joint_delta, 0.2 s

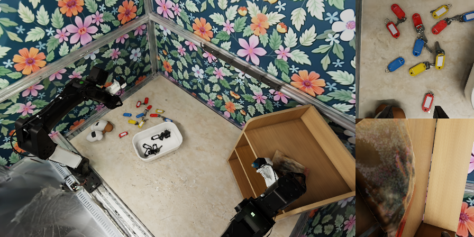R joints -10 85 81 -15 5 -88, 465 -403 352, 91 -26 -33, 32 -9 94, 49. L joints 17 79 74 -56 9 15, 327 381 213, 50 0 -87, 0 -100 0, 35. Camera 60 -259 1010, 41 37 -83, 67 -74 0

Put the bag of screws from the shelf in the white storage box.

R497533535491497499501 L500500500500500500499
